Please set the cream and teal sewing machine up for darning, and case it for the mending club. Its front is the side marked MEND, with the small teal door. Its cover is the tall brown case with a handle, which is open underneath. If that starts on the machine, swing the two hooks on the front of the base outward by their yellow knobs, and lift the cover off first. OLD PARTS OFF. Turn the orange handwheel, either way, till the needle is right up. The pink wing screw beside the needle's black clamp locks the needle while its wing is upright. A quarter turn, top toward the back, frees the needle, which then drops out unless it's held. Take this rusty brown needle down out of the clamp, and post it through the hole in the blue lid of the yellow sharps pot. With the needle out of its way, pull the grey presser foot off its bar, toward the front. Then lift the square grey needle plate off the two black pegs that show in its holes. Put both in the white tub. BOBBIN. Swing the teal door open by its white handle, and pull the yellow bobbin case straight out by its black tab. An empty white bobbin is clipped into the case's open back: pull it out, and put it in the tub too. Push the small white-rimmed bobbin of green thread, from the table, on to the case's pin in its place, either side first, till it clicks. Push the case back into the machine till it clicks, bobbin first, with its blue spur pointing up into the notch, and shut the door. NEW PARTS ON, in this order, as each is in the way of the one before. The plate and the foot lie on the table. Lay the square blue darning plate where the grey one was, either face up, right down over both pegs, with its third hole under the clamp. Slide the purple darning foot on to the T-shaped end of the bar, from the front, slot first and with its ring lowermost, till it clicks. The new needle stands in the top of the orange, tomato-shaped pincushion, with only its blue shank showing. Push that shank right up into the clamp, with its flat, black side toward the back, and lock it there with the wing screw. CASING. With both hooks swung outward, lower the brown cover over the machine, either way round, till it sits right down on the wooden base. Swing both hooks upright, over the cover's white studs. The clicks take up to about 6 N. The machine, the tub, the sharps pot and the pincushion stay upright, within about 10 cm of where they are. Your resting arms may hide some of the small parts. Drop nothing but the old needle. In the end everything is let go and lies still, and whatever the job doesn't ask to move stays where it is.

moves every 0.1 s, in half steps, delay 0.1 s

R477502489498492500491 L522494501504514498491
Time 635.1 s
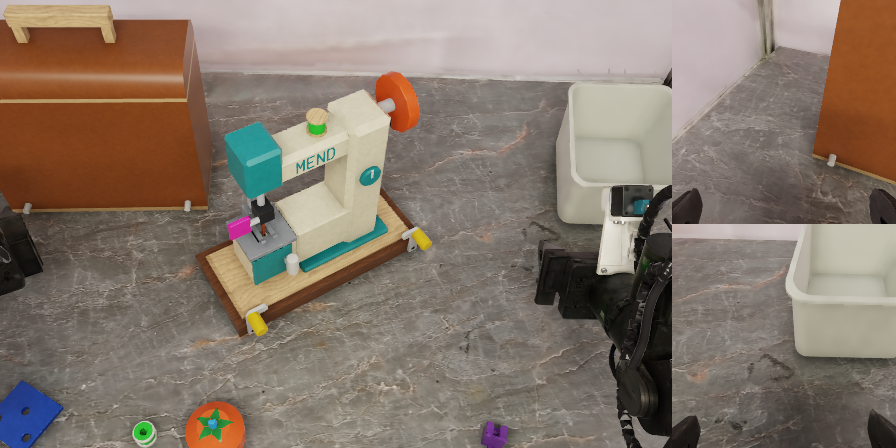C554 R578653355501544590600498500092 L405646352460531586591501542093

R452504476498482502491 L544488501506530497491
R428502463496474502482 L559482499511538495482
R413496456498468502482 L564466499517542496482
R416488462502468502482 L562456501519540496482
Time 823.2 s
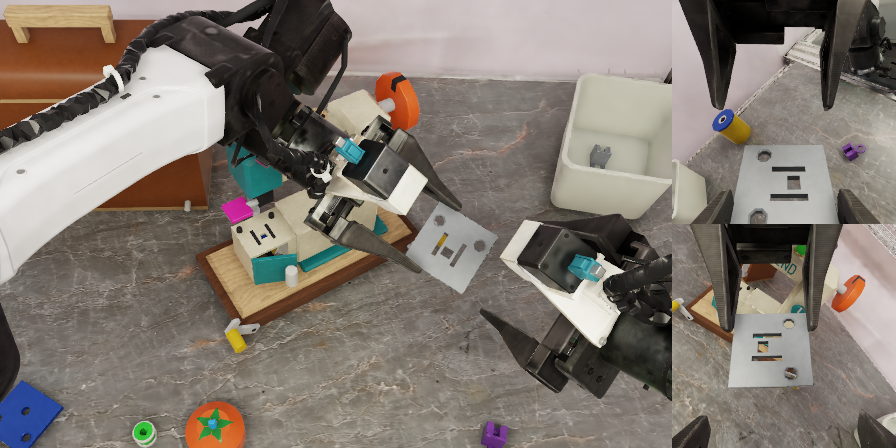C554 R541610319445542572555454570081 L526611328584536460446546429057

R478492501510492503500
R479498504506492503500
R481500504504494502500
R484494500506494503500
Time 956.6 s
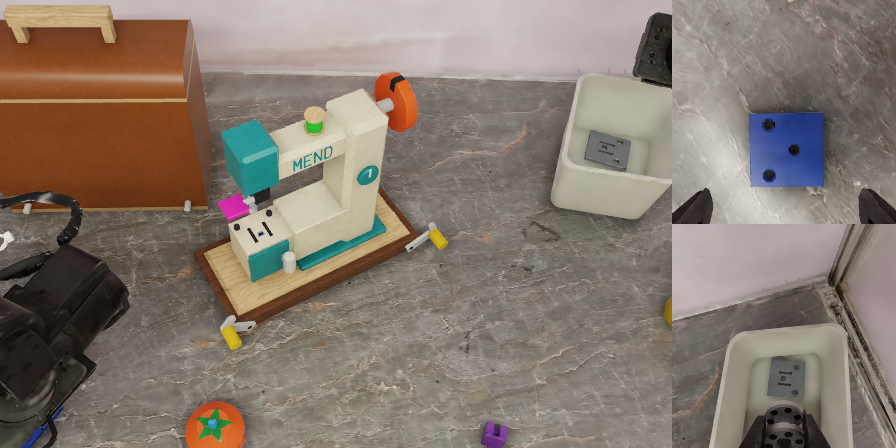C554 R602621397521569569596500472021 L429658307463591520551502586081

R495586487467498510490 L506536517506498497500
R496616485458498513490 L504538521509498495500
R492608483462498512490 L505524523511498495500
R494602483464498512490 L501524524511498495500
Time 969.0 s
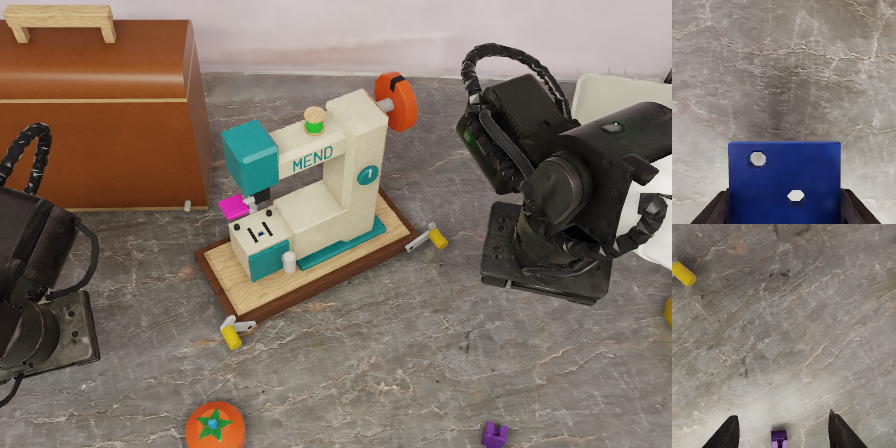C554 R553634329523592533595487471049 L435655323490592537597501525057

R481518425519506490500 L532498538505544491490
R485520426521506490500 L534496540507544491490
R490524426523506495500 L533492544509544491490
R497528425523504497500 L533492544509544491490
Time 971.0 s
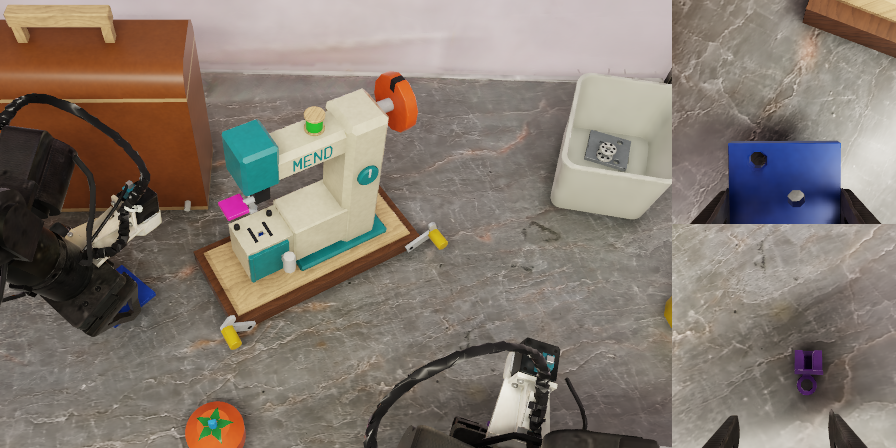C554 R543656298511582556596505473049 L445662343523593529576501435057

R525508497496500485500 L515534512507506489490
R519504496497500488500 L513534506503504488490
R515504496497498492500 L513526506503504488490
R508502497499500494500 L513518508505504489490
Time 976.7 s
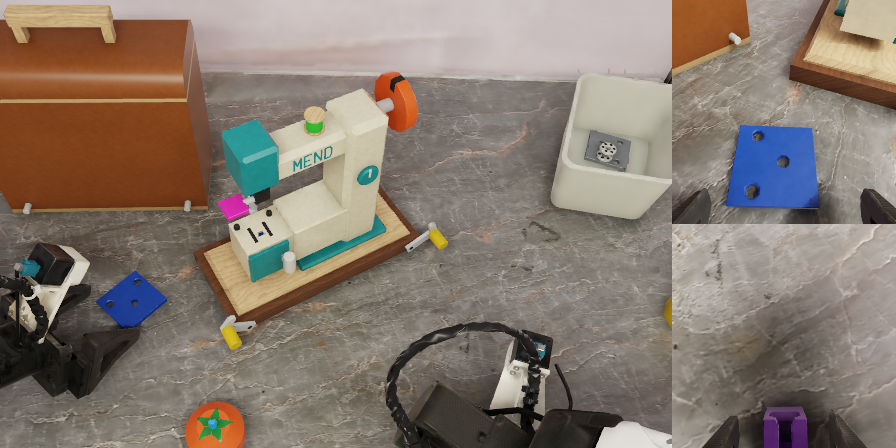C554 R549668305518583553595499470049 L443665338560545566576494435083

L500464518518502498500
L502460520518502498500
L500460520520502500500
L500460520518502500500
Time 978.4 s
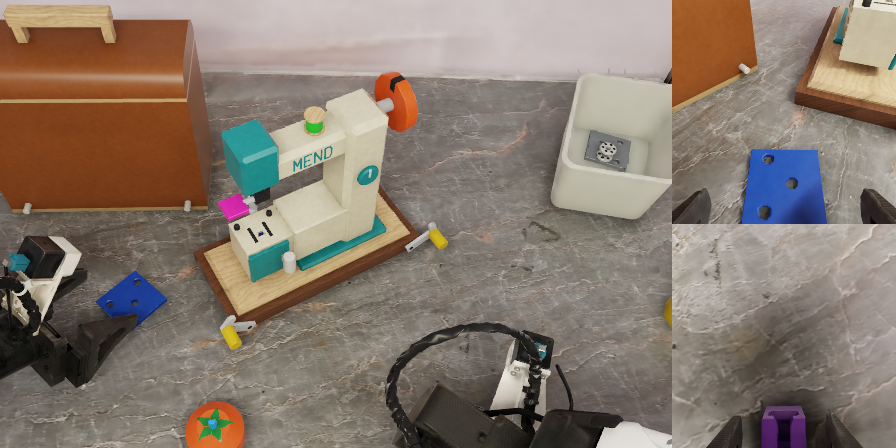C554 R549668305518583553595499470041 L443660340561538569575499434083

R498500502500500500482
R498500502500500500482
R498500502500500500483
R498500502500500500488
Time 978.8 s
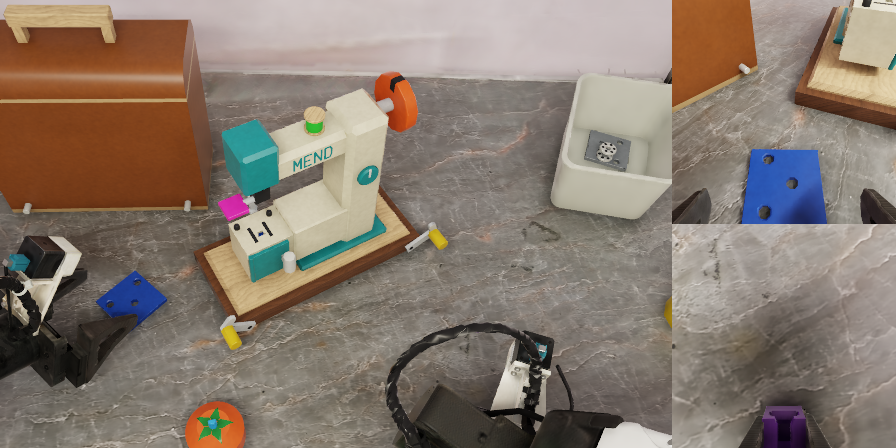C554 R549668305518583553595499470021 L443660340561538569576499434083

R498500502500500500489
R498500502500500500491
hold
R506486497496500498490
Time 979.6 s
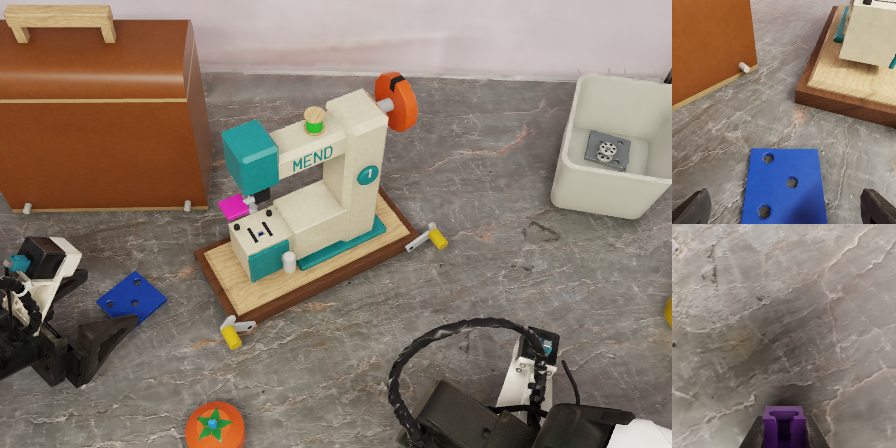C554 R549662305519583552595497470021 L443662340561539569576498435083

R491444509502500504490 L501522510
R484456534503500506490 L501516510506500503500
R477464558503500506490 L501510510
R472472571503500506490 L501504510506500503500
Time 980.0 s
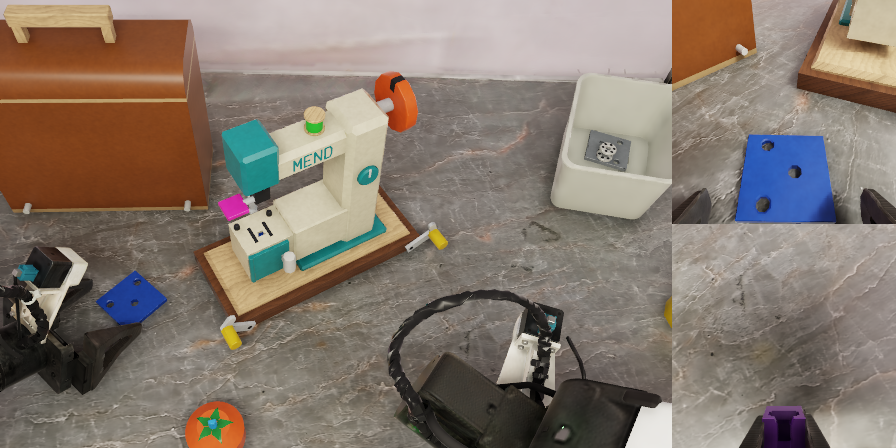C554 R548655310519582554595499468021 L444666341561539569575498434083

R464482582501498506490 L499506508
R460486588501498508490 L499508506
R462488584501498508490 L500508504
R461488588503496508490 L502510502500500502500
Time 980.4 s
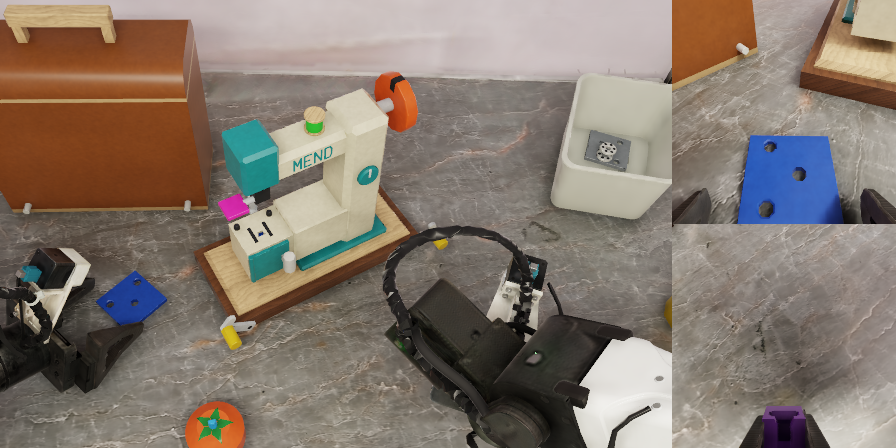C554 R545655321521583552594498466021 L443667341561539569575499434083

R461488590503496506490 L504512500
R465490591501498506490 L504514500498500500500
R463492592503498506490 L502510500
R463492592505498509490 L500504502
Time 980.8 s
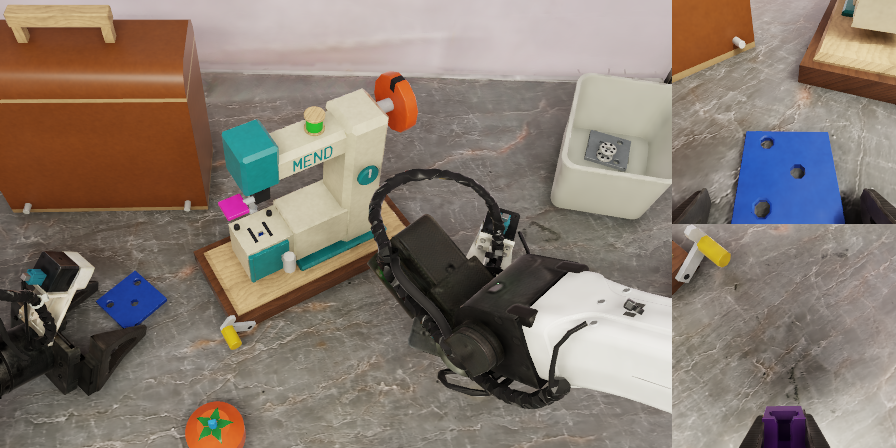C554 R542655334522583552594497466021 L444669342561539569575499434083

R467494575505498509490 L500504498
R473510559507498509490 L500504498
R476524548507498509490 L500504498
R480522536505498509490 L500504498
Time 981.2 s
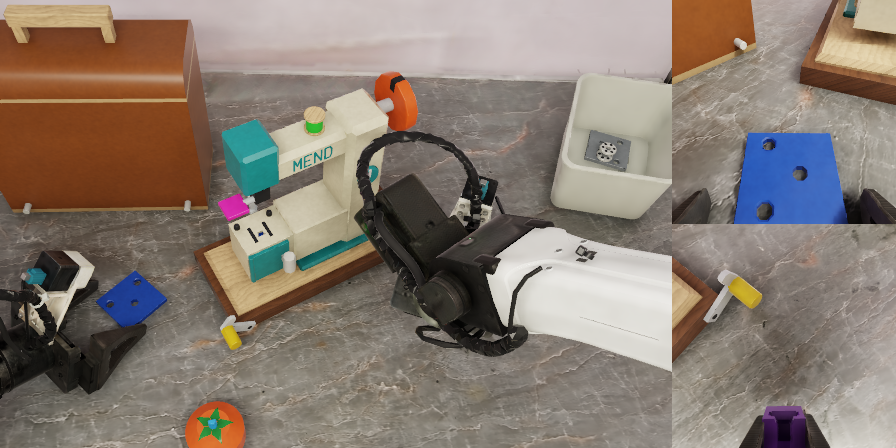C554 R539658343522582552594497466021 L444669342561538569575499434083

R485526526505498509490 L500504498
R486522518505498509490 L500504498
R490524515505500509490 L500504498
R495532507501500506490 L500504498
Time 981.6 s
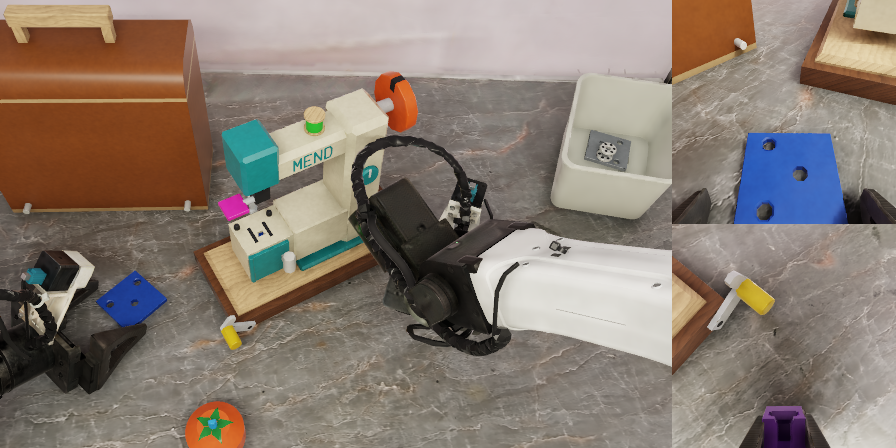C554 R537661345521582554594499466021 L444669342561539569575499434083

R498530504 L500504498
R498526504 L500504498
R498522504499500506490 L500504498
R498522502 L498504498
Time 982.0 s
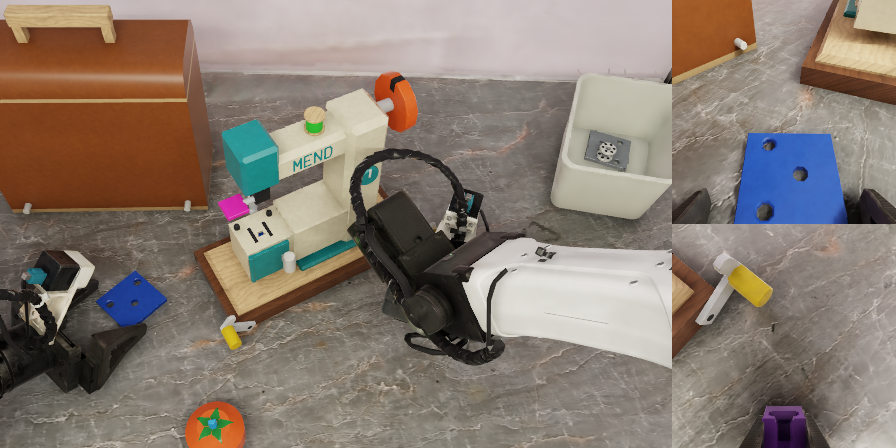C554 R538665345521582553594498466021 L444669342561539569575499434083

R500522500 L498504498
R500520500498500504490 L500504498
R498514502 L500504496
R498510504 L500504498
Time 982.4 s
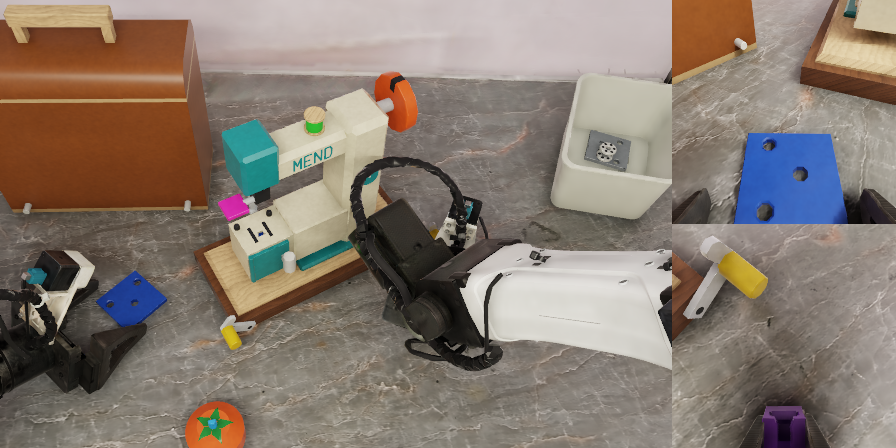C554 R538667344522583552594497466021 L444669342561539569575499434083

R495504505 L500504498
R495504505 L500504498
R495502505501500506490 L500504498
R497502506 L500504498
R498502504 L500504496
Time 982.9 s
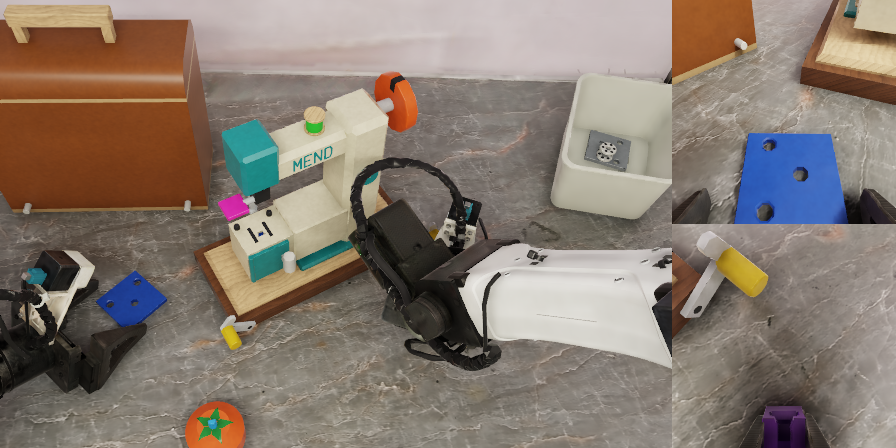C554 R538668345520583552594499466021 L444669342561538569575499434083

L500504498
R500504498 L500504498
R500504496 L500504498
R502504496 L500504498
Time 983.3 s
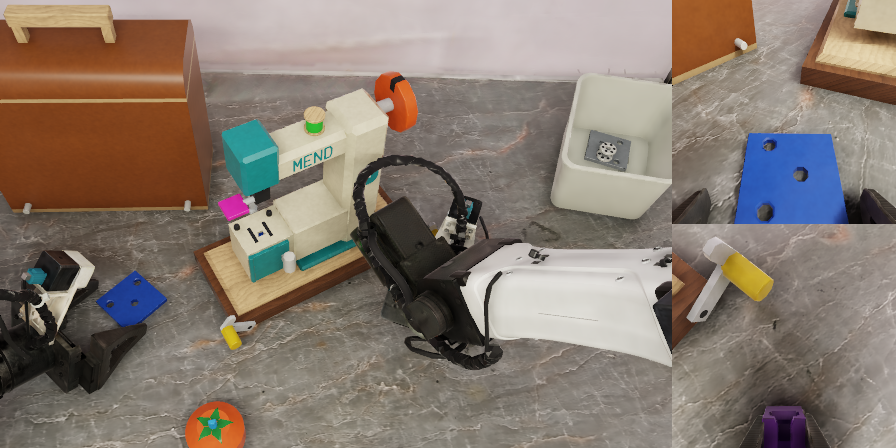C554 R538668345519583553594500466021 L444669342561538569575499434083

L500504498
L500504498
R502500498500500498526 L500504498498500500491
R502502498498500498526 L500504498498500500491
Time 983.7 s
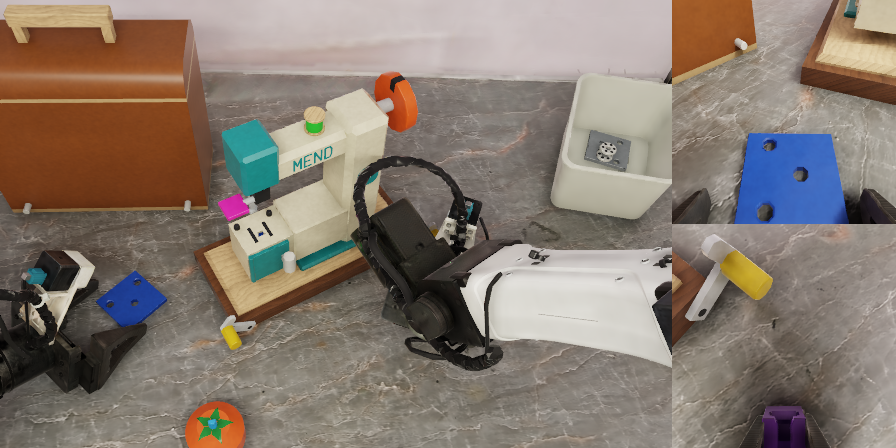C554 R538668345519583553594500466027 L444669342561538570576499435080

R500500498500500500518 L500502496498500500482
L501502494498500500482
L501502494498502500482
L501502494498502500484
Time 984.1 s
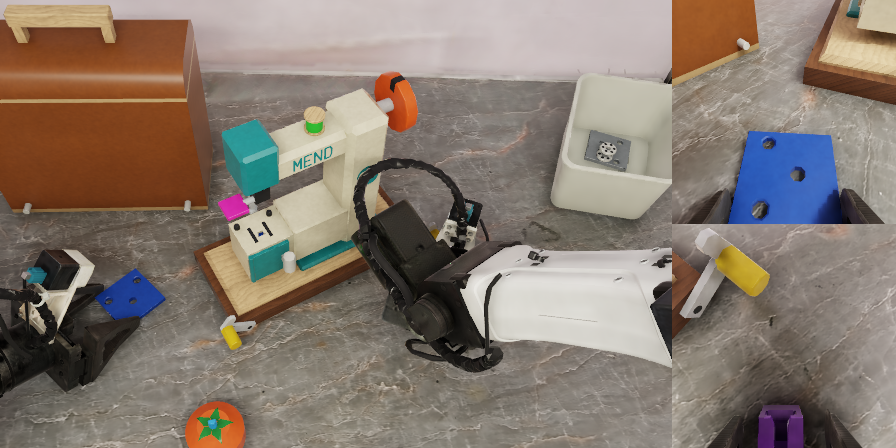C554 R538668345519583552594499466045 L444669342560538570576499435058

L503504494498502500486
L505502495498502500491
L503502494498502500491
L503502494498502500491
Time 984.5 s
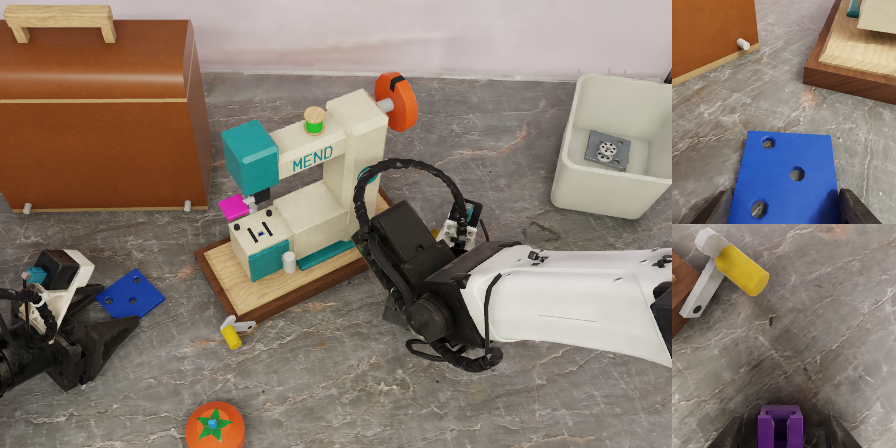C554 R538668345519583552594499466045 L444669342560538570576499435058

L503502494
L503502494
L503502494
L502502496
L502502496
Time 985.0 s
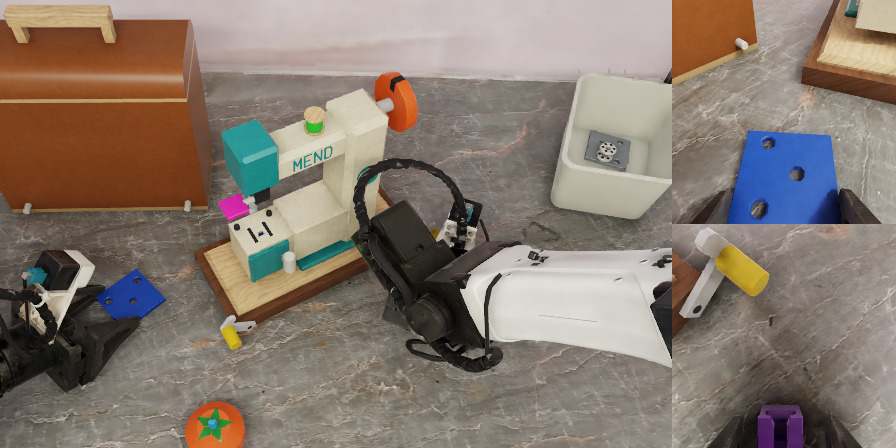C554 R538668345519583552594499466045 L444669342561539569575499434058

L500502496
hold
hold
hold
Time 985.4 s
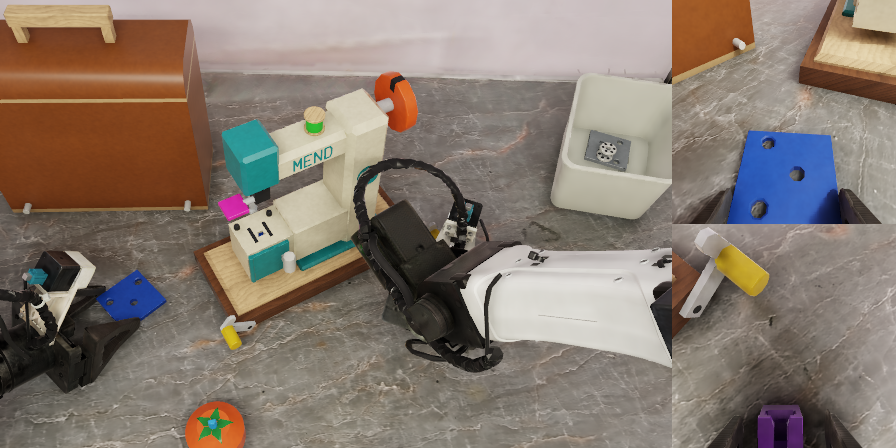C554 R538668345519583552594499466045 L444669342561539569575499434058

hold
R504478496496500498500 L501498494492498499490
R509458491495500495500 L501492488488498499490
R508432499503502494500 L503478488486500498490
R503410512515502494500 L503464494490500499490
R498418516531504492500 L514446498498504500490
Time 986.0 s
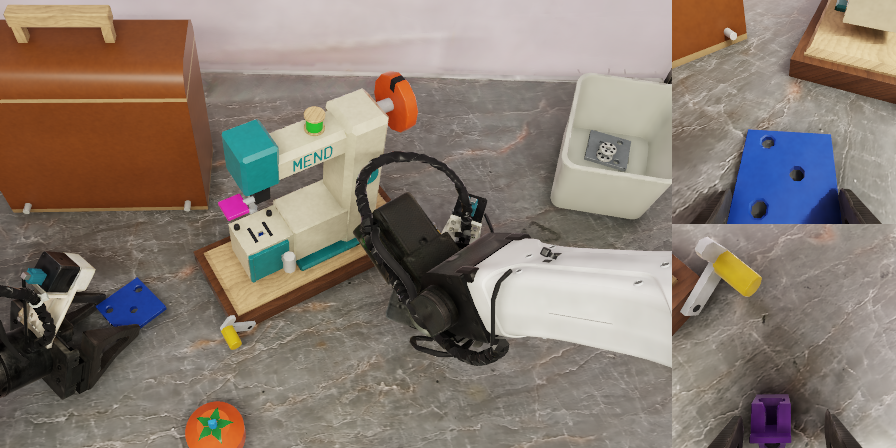C554 R539662344520583552594499466045 L445668338562544565575492434058

R497436512544504487500 L524430499506508501490
R494456503552504484500 L534414504514512502490
R494468501558508483500 L535404508518512502490
R493466505562510485500 L537400510520512500490
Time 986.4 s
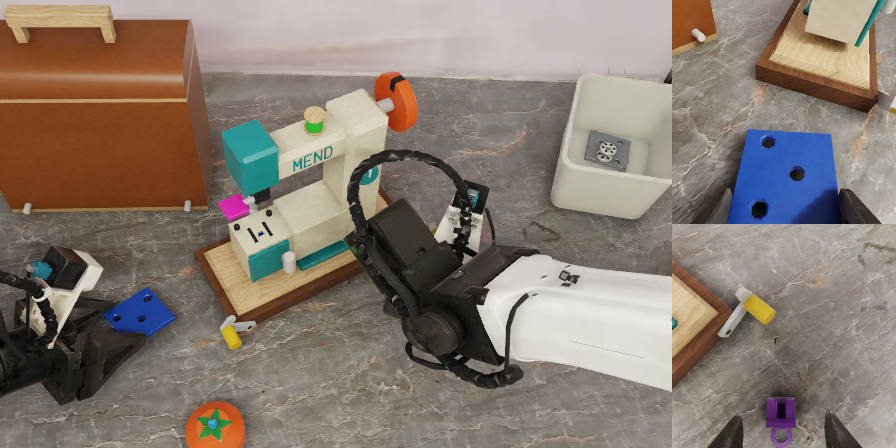C554 R538657343525570567594498467045 L451662332567548557570487430058

R491458509566512490500 L536394518522512501490
R491462505563510491500 L533392526526512501490
R494468501557510493500 L531390532528510501490
R496476500551510492500 L534388536532508500490
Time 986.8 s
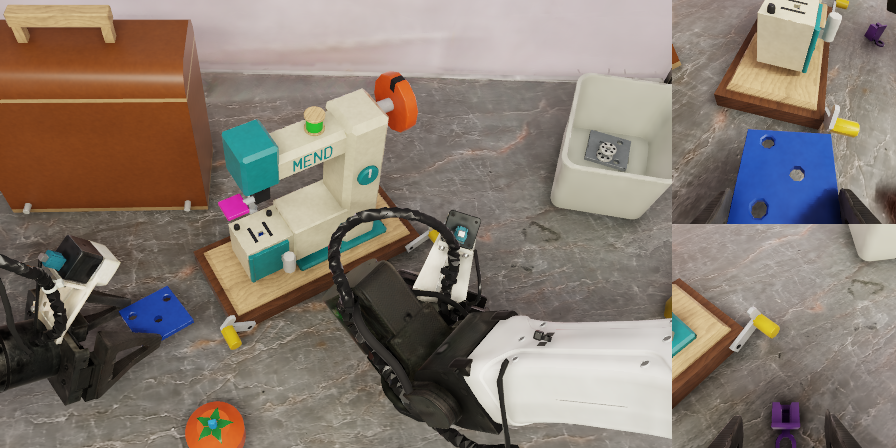C554 R536654342529547584594502466045 L458652329572548551563487424058

R494480497545508491500 L539384543536508500490
R496482498539508491500 L548390554538504500490
R495482495537506492500 L553394565540502501490
R496484496533506492500 L556410573540498499490
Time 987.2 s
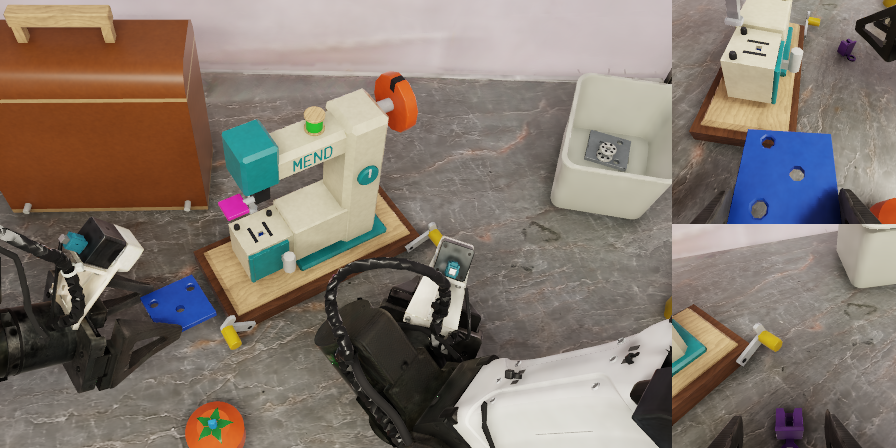C554 R535654341531533589594504466045 L465646329575547547558489419058

R497486494529506493500 L553420579539494496490
R498486498523506495500 L537428577537492494490
R498486498519506496500 L533426578539490493490
R500490496515504496500 L533418580543490491490
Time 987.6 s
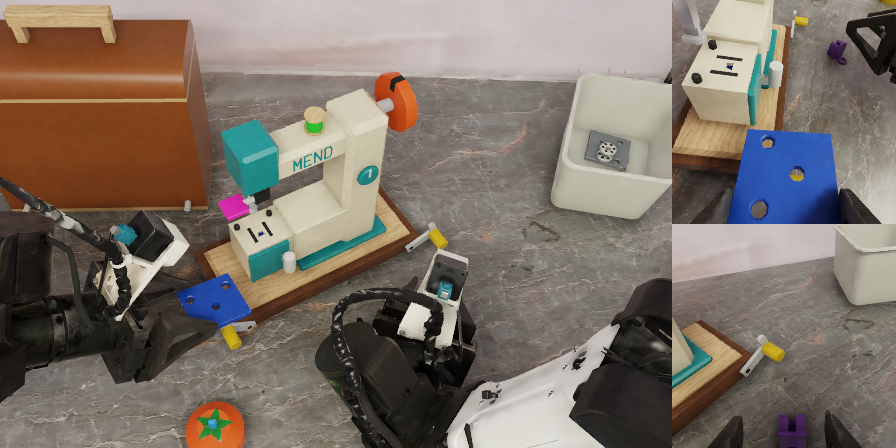C554 R535652340532523592594505466045 L472648331574550544556489418058

R501498494511504495500 L535416581544492489490
R501502492509502493500 L531414576542494489490
R501504494507502493500 L526414571542494487490
R501506492505502491500 L526414568540494487490
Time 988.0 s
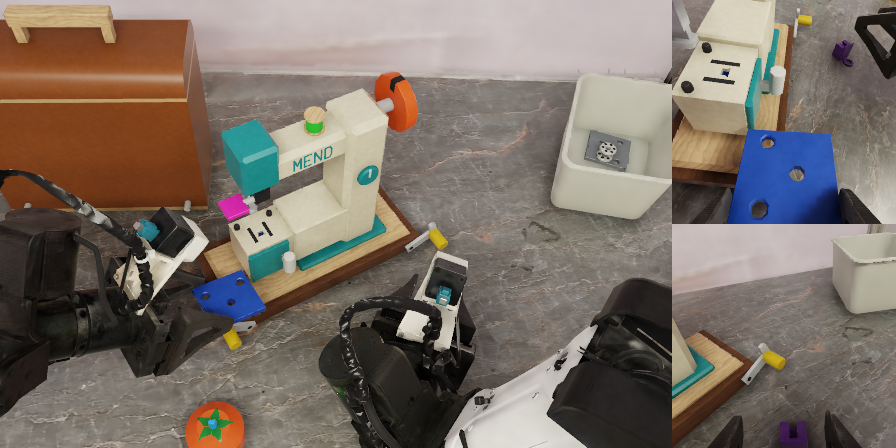C554 R535652340532519593594504466045 L475649333573551545557489419058

R501508492503502490500 L529418564540496487490
R501508492501502490500 L529418564538496488490
R503512490499502490500 L529416566538496486490
R503512492499502490500 L525414565540496487490
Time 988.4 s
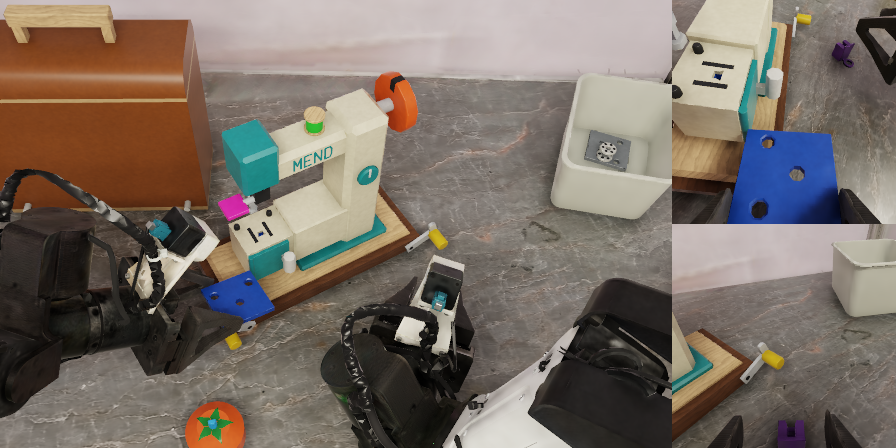C554 R535652340533517593594502467045 L478650334574552544556488418058

R503512492501502492500 L521414563540496487490
R503510492501502492500 L517414560540494487490
R503506492 L517412560540494487490
R501504494 L515410560540496487490
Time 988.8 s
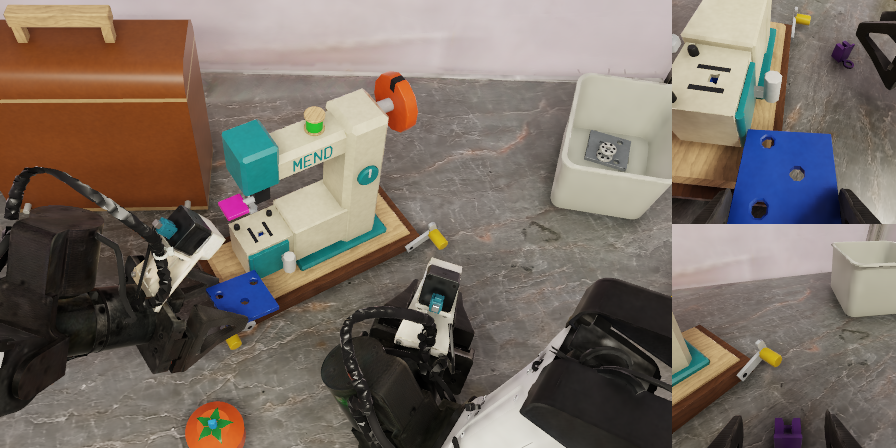C554 R535653340533517593594499467045 L478651334574552543557488418058

R501506494 L515412560540496487490
R501506494 L514416556540496489490
R502504496 L508428549535494490490
L503438545533494490490
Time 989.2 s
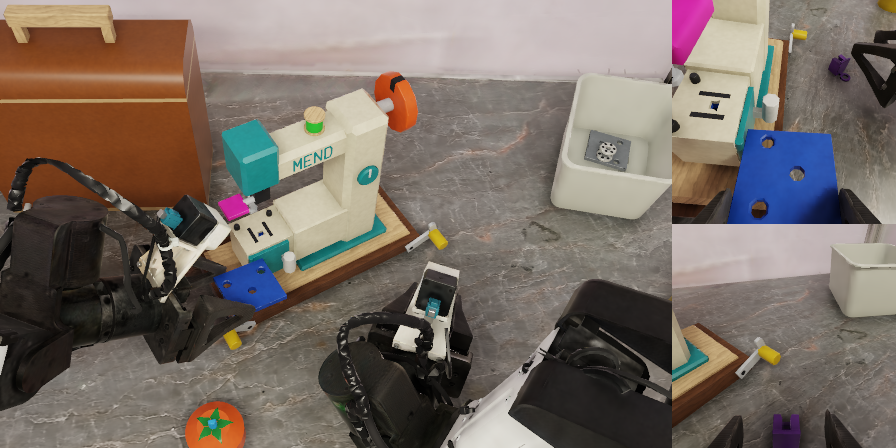C554 R535654339534516593594498466045 L481647336576548544555490417058

L501442542529494491490
L499446540529494491490
L498452538525492493490
L499466524519496494490
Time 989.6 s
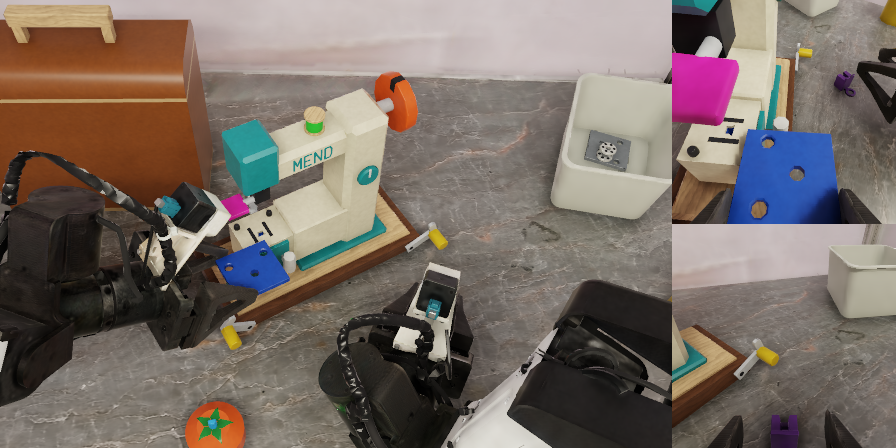C554 R535654339534515593594498466045 L480640343574540554559499419058

L507496493504504496490
L508510481496508500490
L509518477492508501490
L507520477492508501490
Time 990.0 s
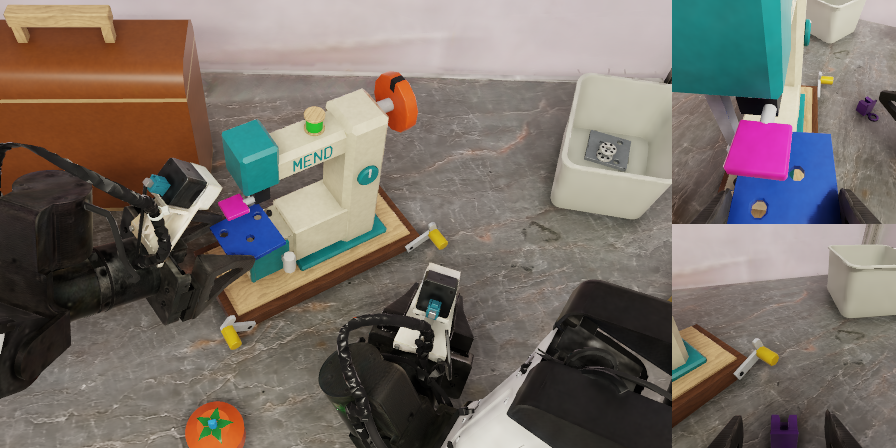C554 R535654339534515593594498466045 L480638344574537556560502420058

L507518479492506501490
L504518482492506501490
L504512486494504501490
L501508490
